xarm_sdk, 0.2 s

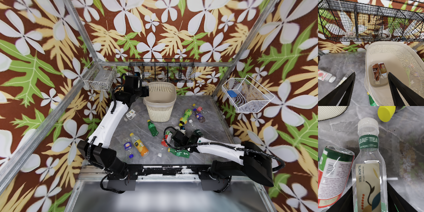R 202 -90 44, 42 9 -90, -9 -99 -13, 55. L 459 172 350, 83 -20 -52, -15 -98 14, 73. Camera -48 64 797, 63 0 -78, 0 -100 0
right.set_servo_cartesian([202.0, -90.2, 44.0, -171.5, -23.9, -8.5])
right.set_gripper_position(491)
left.set_servo_cartesian([458.9, 172.2, 350.1, 164.9, -57.5, 4.1])
left.set_gripper_position(648)

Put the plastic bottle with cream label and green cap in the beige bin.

right.set_servo_cartesian([206.3, -89.7, 94.1, -169.8, -25.3, -8.2])
right.set_gripper_position(129)
left.set_servo_cartesian([428.8, 205.0, 351.2, 173.3, -51.7, -2.8])
left.set_gripper_position(605)
